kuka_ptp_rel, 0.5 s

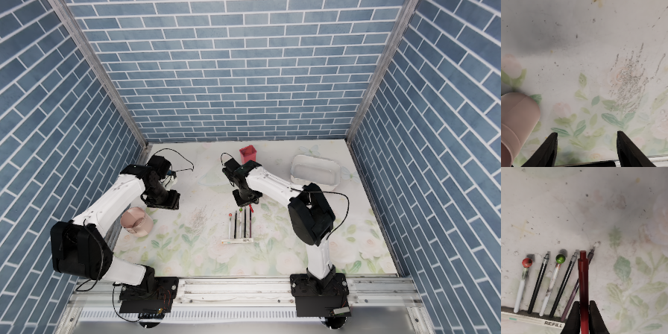R joints 43 110 90 -64 5 20, 296 -59 96, 14 0 -99, 37 -93 6, 8. L joints -11 86 70 -68 0 -2, 268 253 128, 9 -2 -100, -16 -99 0, 60. Camera -138 -86 882, 62 1 -79, -2 -100 -3

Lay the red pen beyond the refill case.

R: PTP_REL {A1 8.18, A2 4.36, A3 5.39, A4 -2.72, A5 -0.17, A6 14.98}
R: GRIP(1.7)
L: GRIP(60.4)
